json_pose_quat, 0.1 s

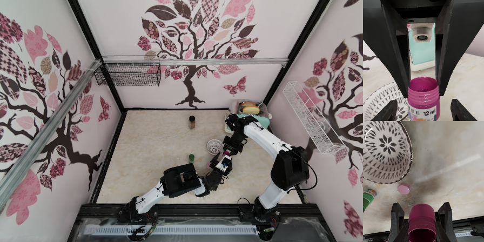R 273 -174 135, -12 20 -97, -49 -86 -12, 29. L 268 -165 100, 86 -51 3, -50 -85 -16, 64. Camera -124 72 885, 65 1 -76, 0 -100 -2
{"right": {"position": [0.273, -0.174, 0.135], "rotation": [0.083, -0.961, 0.249, 0.084], "gripper": 0.029}, "left": {"position": [0.268, -0.165, 0.100], "rotation": [0.133, 0.654, -0.236, 0.706], "gripper": 0.064}}

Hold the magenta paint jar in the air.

{"right": {"rotation": [0.083, -0.961, 0.249, 0.085], "gripper": 0.022}, "left": {"position": [0.267, -0.165, 0.103], "rotation": [0.132, 0.655, -0.232, 0.707]}}
